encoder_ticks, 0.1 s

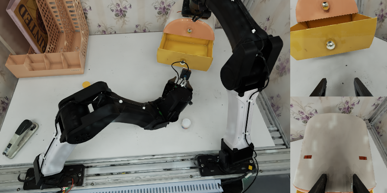R joints 11 122 130 -62 20 22, 524 -249 269, 62 -22 -75, -29 -95 4, 40. L joints -69 128 75 35 -44 -7, 309 -179 118, 89 -39 -22, -42 -90 -10, 43. Camera -122 -8 718, 53 -3 -85, -7 -100 -1
2174,3431,3524,1341,2279,2294,40,1258,3501,2899,2442,1552,1964,43

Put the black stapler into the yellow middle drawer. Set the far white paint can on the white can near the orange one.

2132,3287,3367,1357,2253,2310,40,1253,3385,2867,2202,1705,1938,50
